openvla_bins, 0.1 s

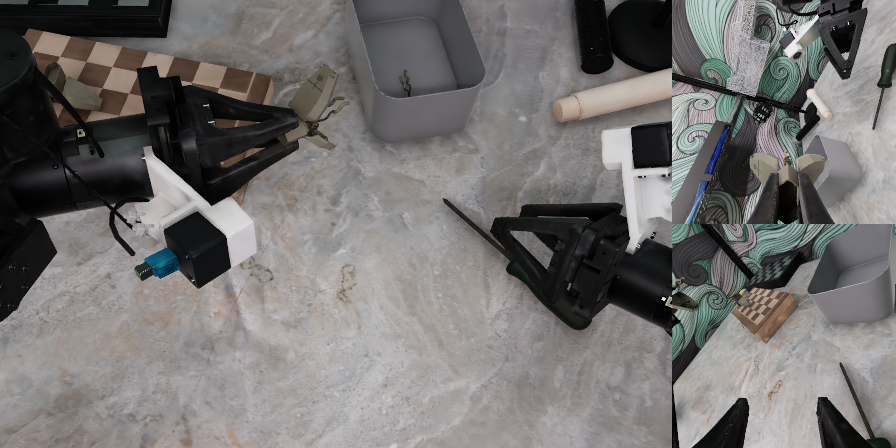R 156 -1 557, -75 -40 52, 63 -19 75, 50. L -41 -66 475, 95 -20 23, -2 70 71, 14. Camera 630, 2 -44 -90

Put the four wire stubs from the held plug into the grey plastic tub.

117 120 119 103 108 137 138 128 128 128 128 128 128 0
